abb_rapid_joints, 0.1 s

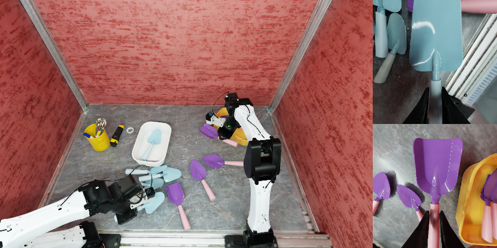R joints 6 125 115 -73 -10 -50, 444 -225 108, 9 16 -98, 84 -54 -1, 16. L joints -55 58 41 -61 2 8, 102 151 90, 10 -19 -98, -90 -44 -1, 20. Camera -118 -45 892, 63 0 -78, 1 -100 1
T_ROB_R: MoveAbsJ [6.1,125.0,115.2,-73.3,-9.6,-50.2], vmax, fine, tool0;
T_ROB_R: g_MoveTo 15.6;
T_ROB_L: MoveAbsJ [-54.8,57.7,41.4,-60.6,1.6,8.3], vmax, fine, tool0;
T_ROB_L: g_MoveTo 20.5;

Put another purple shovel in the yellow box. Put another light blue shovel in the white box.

T_ROB_R: MoveAbsJ [6.1,124.9,116.3,-75.4,-8.8,-50.4], vmax, fine, tool0;
T_ROB_R: g_MoveTo 0.0;
T_ROB_L: MoveAbsJ [-54.9,57.2,45.7,-67.9,1.8,8.7], vmax, fine, tool0;
T_ROB_L: g_MoveTo 0.0;
